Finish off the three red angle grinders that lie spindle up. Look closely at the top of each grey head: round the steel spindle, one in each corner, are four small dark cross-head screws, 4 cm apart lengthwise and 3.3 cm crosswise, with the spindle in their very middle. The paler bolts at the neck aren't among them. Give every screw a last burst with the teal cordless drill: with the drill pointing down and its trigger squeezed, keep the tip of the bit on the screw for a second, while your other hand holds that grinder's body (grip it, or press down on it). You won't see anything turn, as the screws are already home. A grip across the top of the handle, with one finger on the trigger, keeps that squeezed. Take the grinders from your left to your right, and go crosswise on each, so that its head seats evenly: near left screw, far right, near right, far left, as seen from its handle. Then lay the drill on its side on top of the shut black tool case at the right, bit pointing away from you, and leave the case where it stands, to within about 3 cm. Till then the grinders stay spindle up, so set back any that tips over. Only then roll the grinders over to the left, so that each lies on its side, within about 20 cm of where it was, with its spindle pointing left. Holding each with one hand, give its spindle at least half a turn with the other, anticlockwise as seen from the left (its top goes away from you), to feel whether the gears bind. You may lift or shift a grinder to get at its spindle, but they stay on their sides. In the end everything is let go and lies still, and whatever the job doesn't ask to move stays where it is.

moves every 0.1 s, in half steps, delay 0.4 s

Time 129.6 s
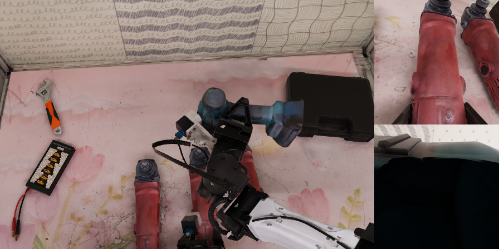C562 R528657344536498593498400498061 L509717295512550586595470504056

R504460462506494506490
R498466462504492506490
R498474464504492504490
R498480466502492504490
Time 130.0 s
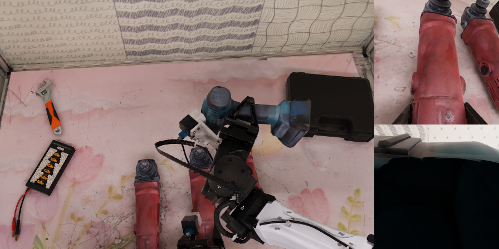C562 R530653341535497593500400497061 L509717295512550586595470504056

R497488472502494502490
R495492476500494502490
R497496484500496500490
R501498490
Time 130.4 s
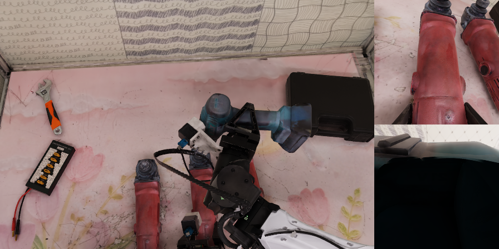C562 R529652337532497595500400497061 L509717295512550586595470504056

R502492492
R504494496502500502490
R504496498500500502490
R504498498
